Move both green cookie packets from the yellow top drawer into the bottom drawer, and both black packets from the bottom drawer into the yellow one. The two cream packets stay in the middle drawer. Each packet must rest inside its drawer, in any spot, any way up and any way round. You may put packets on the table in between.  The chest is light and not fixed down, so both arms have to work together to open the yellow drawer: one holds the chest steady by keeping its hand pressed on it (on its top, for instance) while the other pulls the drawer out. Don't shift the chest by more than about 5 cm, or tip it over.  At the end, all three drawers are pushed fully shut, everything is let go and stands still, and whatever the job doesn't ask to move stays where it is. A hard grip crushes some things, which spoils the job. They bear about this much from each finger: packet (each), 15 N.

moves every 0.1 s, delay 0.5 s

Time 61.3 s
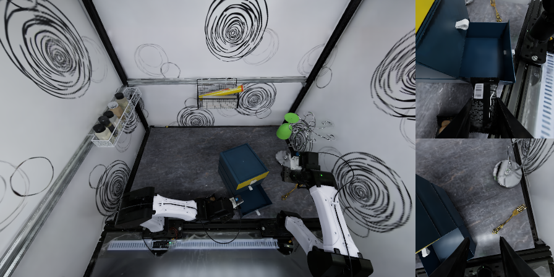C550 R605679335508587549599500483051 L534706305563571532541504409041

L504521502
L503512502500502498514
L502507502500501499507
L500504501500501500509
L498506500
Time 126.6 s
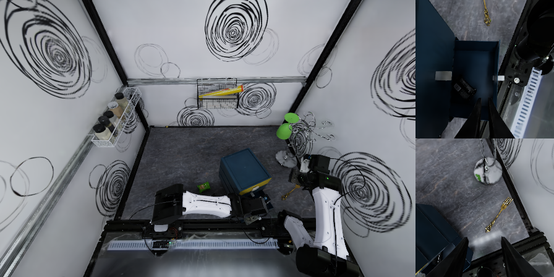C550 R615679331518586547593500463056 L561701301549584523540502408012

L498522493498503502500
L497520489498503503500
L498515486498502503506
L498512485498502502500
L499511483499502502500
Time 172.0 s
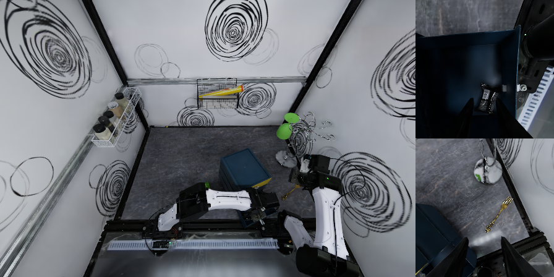C550 R615679331518587547593500463056 L565712301527596508532499405037

L488530492497500508492
L488531493497500508492
L487530492497500508492
L487529492497500508493
L486528492497500508494
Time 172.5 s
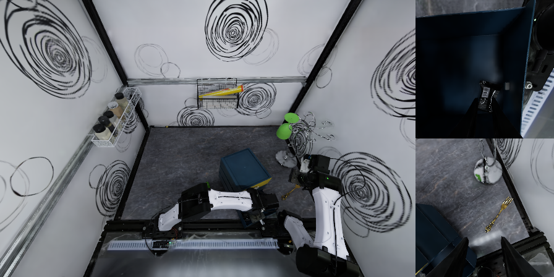C550 R615679331518587547593500463056 L564715300523597506531499405023

L487527492497500508495
L486527492497500508495
L487524493497500508500
L493515498499498503500
L498505502500495499500
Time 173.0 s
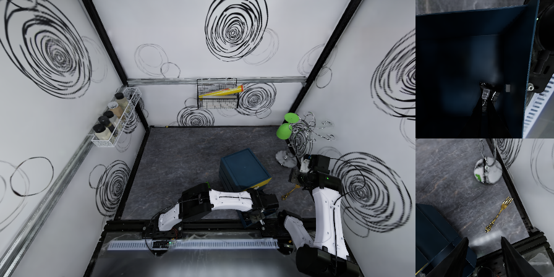C550 R615679331518587547593500463056 L564716300524597506531499405009

L500504505502493498500
L501504507503491497500
L502504509504490496500
L503504511505490495500
L504504513506490495500
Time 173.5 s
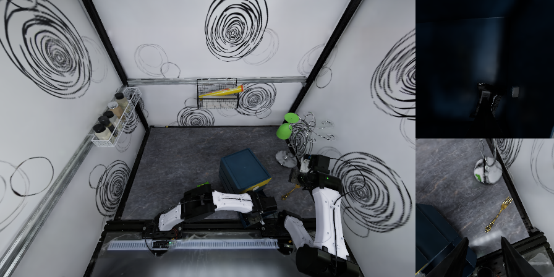C550 R615679331518587547593500463056 L562722299519598505532499405000

L505504515507489495500
L505504517507489495500
L503504518507489495500
L501504516506491497500
L499504513505494498500
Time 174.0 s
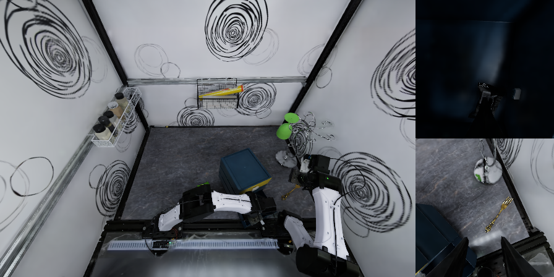C550 R615679331518587547593500463056 L562722299522597507540498408000

L497505511505496500500
L496505510504497501500
L495505509504497501500
L494505509504498502500
L494505508503498502500
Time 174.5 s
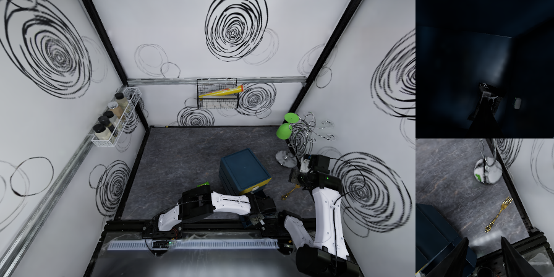C550 R615679331518587547593500463056 L565721301527595513548498413000

L493504508503498502500
L493505507503498502500
L493505507503499503500
L493505507502499503500
L493505507502499503500
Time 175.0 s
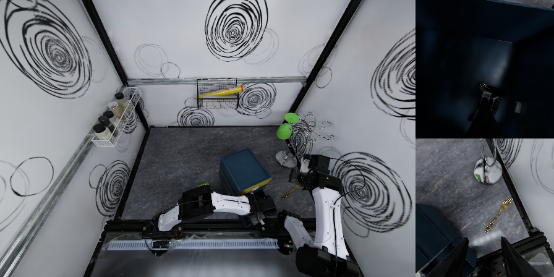C550 R615679331518587547593500463056 L566721302529595515550498413000

L493505507502499503500
L493506507502499503500
L493508507502499503500
L492508509502499503500
L491507510502499503500
L491507512502499503500
L490507514502499503500
L489507515502499503500
L488508517502499504500
L488508518502499504500
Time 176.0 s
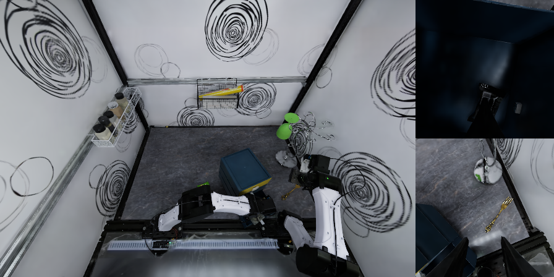C550 R615679331518587547593500463056 L566721302530594515550498414000

L486507518502499505500
L486508516502499505500
L485508513501499505500
L485508512501499506500
L485508512501499506500
